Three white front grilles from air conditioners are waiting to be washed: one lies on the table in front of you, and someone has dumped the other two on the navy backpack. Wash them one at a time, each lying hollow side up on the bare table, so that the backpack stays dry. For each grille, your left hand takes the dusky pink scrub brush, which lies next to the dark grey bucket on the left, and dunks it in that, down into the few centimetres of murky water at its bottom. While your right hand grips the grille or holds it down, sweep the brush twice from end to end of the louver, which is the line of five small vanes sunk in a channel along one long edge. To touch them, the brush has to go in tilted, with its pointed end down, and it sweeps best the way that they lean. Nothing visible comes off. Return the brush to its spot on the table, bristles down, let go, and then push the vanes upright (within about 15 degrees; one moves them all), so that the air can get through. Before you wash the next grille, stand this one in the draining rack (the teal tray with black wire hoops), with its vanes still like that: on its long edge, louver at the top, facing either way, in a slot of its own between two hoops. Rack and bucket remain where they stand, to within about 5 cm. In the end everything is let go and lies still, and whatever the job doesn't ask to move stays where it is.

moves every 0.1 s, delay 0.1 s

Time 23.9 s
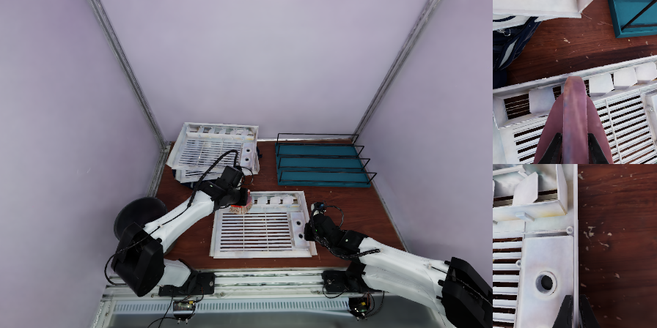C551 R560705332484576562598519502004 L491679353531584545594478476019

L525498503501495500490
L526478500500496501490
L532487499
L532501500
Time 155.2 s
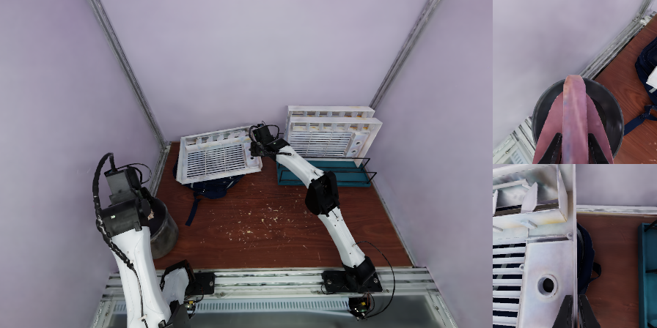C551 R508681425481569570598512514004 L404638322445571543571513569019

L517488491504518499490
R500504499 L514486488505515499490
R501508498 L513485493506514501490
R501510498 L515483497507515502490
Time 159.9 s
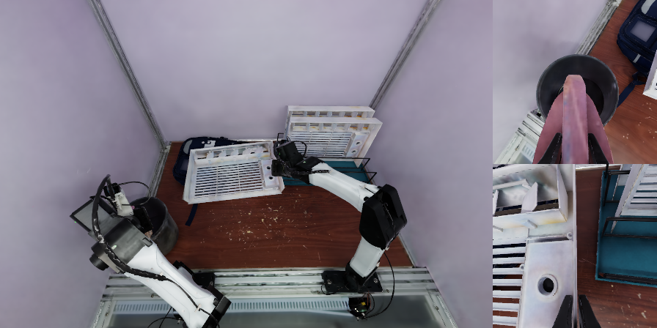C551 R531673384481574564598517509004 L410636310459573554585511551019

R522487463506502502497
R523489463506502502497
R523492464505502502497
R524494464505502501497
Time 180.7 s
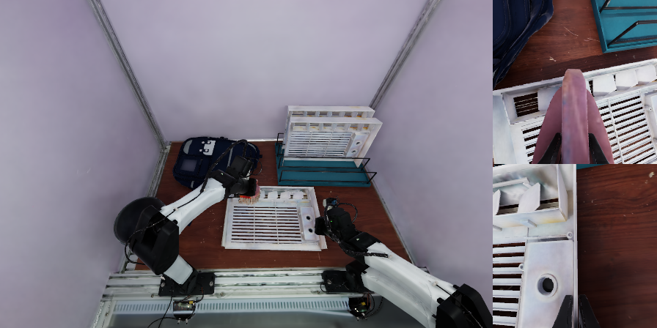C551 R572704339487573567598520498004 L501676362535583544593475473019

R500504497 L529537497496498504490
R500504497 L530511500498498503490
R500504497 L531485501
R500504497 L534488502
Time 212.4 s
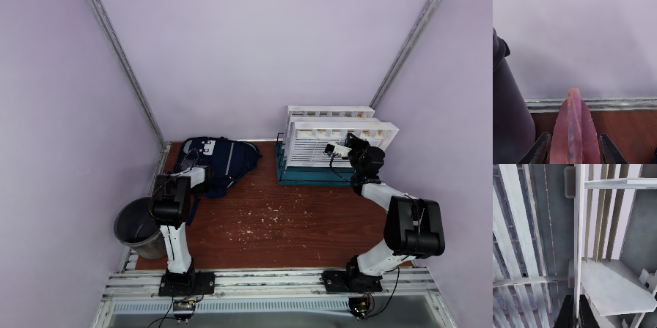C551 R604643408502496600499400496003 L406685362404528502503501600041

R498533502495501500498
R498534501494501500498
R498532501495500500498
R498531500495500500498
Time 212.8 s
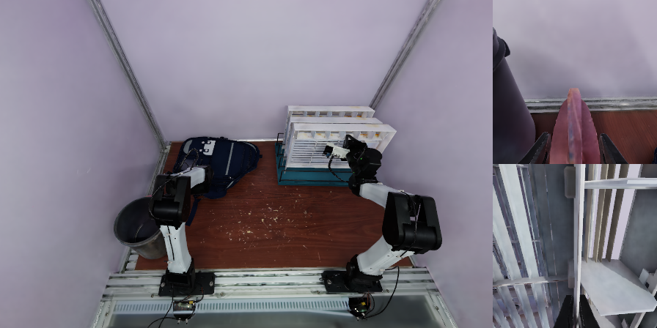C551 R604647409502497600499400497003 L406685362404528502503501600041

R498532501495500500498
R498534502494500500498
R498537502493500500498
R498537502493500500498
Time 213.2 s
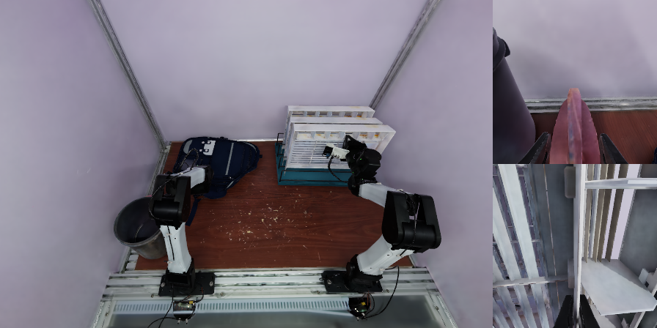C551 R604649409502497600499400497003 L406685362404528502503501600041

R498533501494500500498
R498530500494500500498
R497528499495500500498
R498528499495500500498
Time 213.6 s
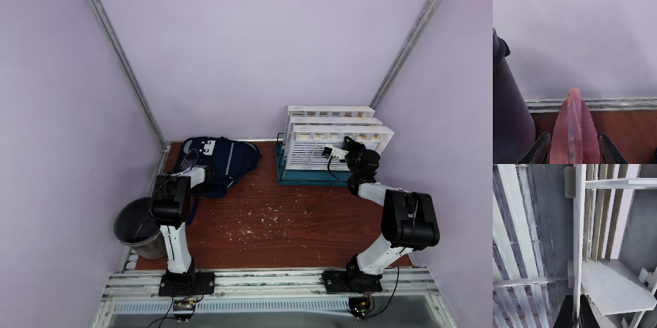C551 R604650410502498600499400498003 L406685362404528502503501600041

R498528499495500500498
R498528499494500500498
R498526500494500500498
R498519500495500500498
R498507499
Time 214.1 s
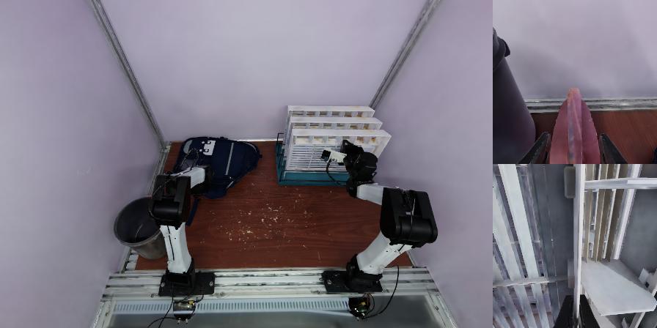C551 R604656409502501600499400501003 L406685362404528502503501600041

R498504499
R498504499
R499504499
R499504500
R499504500
R499504500
R499504500
R499504500
R499504500
R499504500
R499504499499500500532
R499504500499500500532
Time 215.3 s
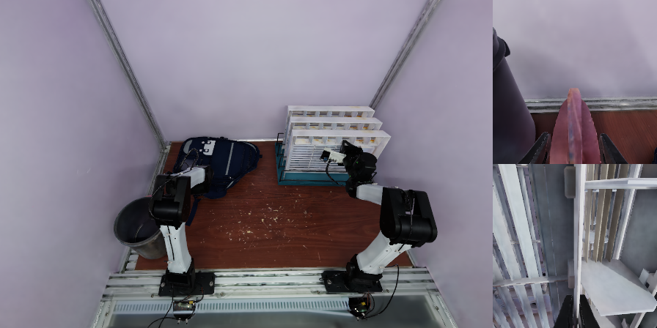C551 R604656409503501600499400501008 L406685362404528502503501600041

R500506499498500500521
R506511499495501500500
R506513499495501501500
R505513499495501501500
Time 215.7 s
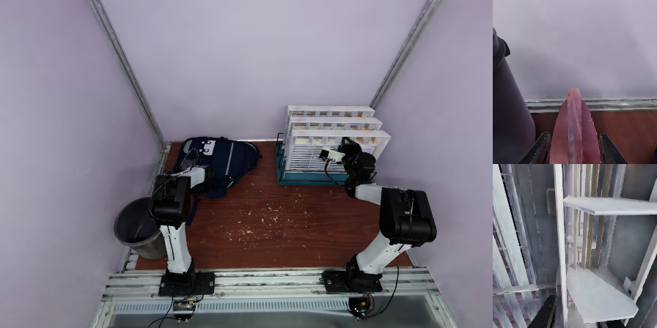C551 R602654410502498600499400498033 L406685362404528502503501600041

R503510490495501501500
R502508480496501501500
R501504472
R501497471
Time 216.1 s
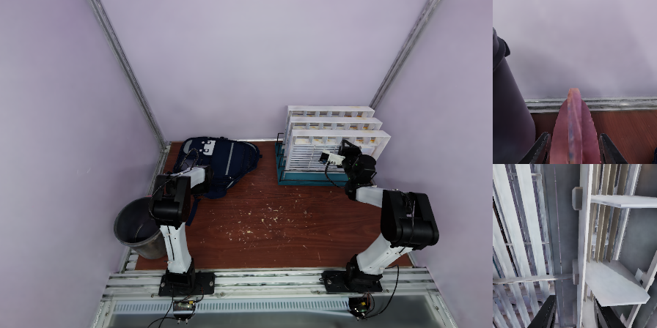C551 R602657406502502600499400502033 L406685362404528502503501600041

R501496472
R500498475
R499500478
R499501482
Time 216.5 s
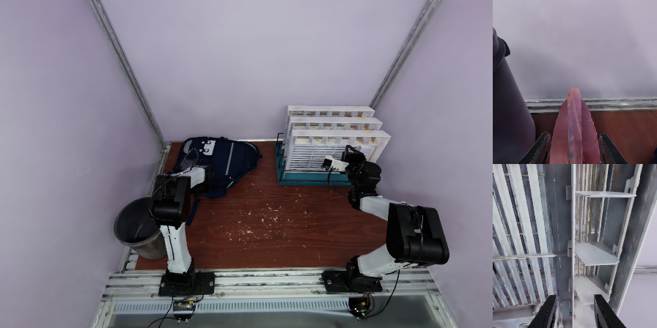C551 R603655397503501600499400501033 L406685362404528502503501600041

R500502486
R500503488
R499503490
R498503490
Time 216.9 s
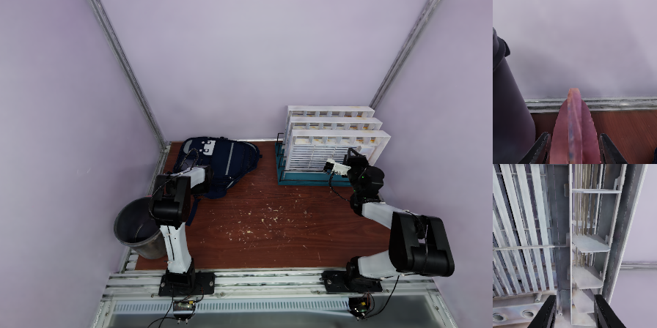C551 R603655391504501600499400501033 L406685362404528502503501600041

R498502491
R499502491
R499503493
R499503496
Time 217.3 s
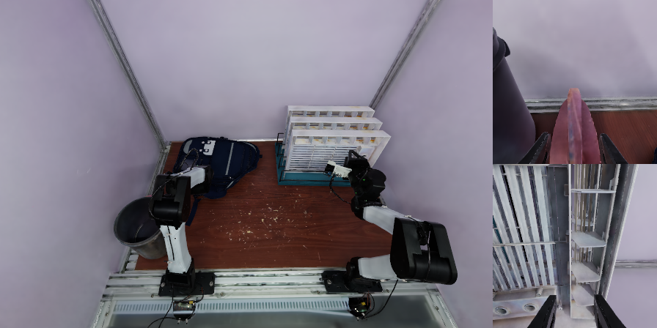C551 R603654389504501600499400501033 L406685362404528502503501600041

R498504498
R498504499
R498504500
R498503500
R499503500
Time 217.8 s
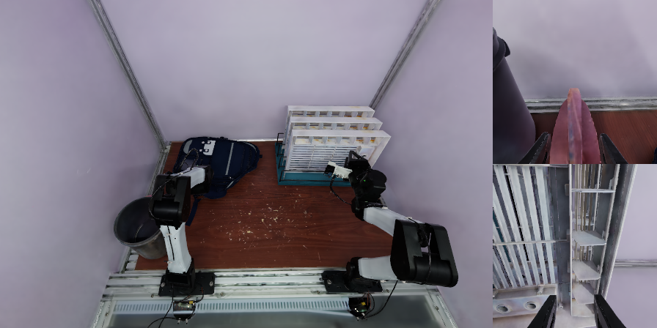C551 R603654388504501600499400501033 L406685362404528502503501600041

R499502500
hold
hold
hold
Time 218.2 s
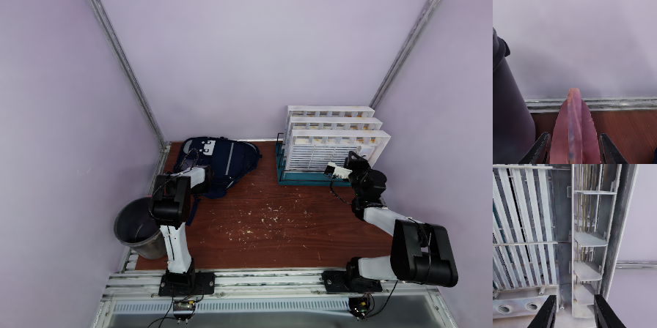C551 R603655388503502600499400502033 L406685362404528502503501600041

hold
hold
hold
hold
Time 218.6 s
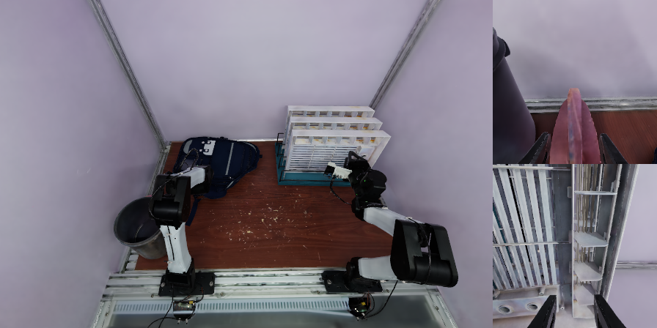C551 R603655388503502600499400502033 L406685362404528502503501600041

hold
hold
hold
hold
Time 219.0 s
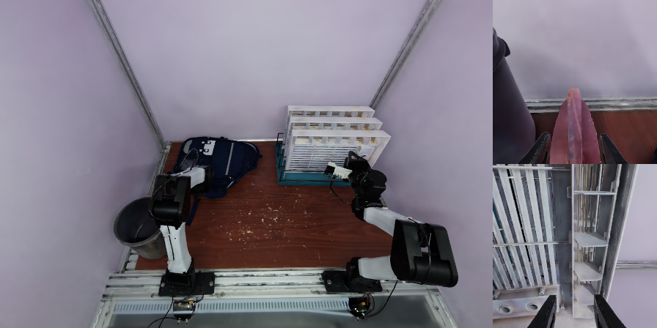C551 R603655388503502600499400502033 L406685362404528502503501600041

hold
hold
hold
hold
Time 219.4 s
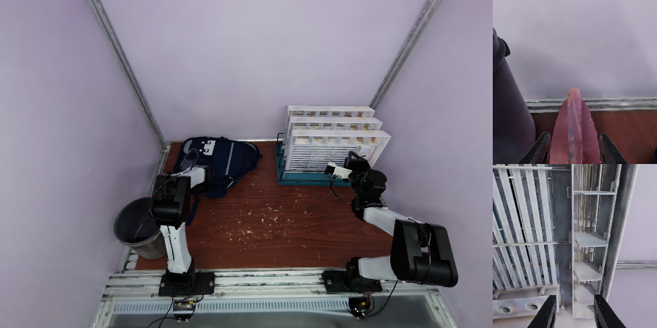C551 R603655388503502600499400502033 L406685362404528502503501600041

done
